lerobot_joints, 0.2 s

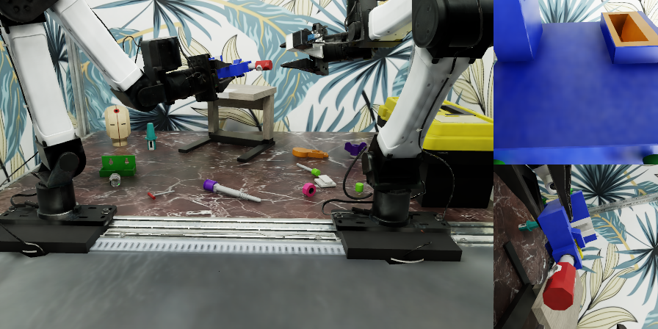R joints 8 60 44 -3 -56 -91, 282 -126 295, 41 90 -17, 31 4 95, 41. L joints -49 82 28 62 -11 -96, 294 9 259, 77 -63 12, 1 19 98, 26. Camera -658 -73 354, 95 4 -32, 4 -100 0
{"right_j1.pos": 8.3, "right_j2.pos": 59.8, "right_j3.pos": 44.0, "right_j4.pos": -2.5, "right_j5.pos": -56.2, "right_j6.pos": -91.4, "right_grip.pos": 44, "left_j1.pos": -49.3, "left_j2.pos": 81.8, "left_j3.pos": 28.1, "left_j4.pos": 61.7, "left_j5.pos": -10.7, "left_j6.pos": -96.4, "left_grip.pos": 27}

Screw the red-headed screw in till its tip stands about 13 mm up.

{"right_j1.pos": 10.1, "right_j2.pos": 60.6, "right_j3.pos": 42.9, "right_j4.pos": -0.6, "right_j5.pos": -54.3, "right_j6.pos": -89.8, "right_grip.pos": 44, "left_j1.pos": -49.3, "left_j2.pos": 81.8, "left_j3.pos": 28.1, "left_j4.pos": 61.7, "left_j5.pos": -10.7, "left_j6.pos": -96.4, "left_grip.pos": 0}
